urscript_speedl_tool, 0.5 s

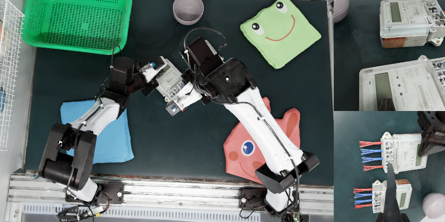R 76 725 177, -18 97 18, -65 -26 72, 18. L -27 877 255, 69 56 46, 54 2 -84, 0. Camera 940, 0 99 13, 100 0 0

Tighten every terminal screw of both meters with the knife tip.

speedl(in_tool([0.000, 0.003, 0.014, 0.02, 0.00, 0.01]), a=5) # right
rq_move(255) # right
speedl(in_tool([0.001, 0.001, 0.001, -0.01, 0.00, 0.01]), a=5) # left
rq_move(255) # left
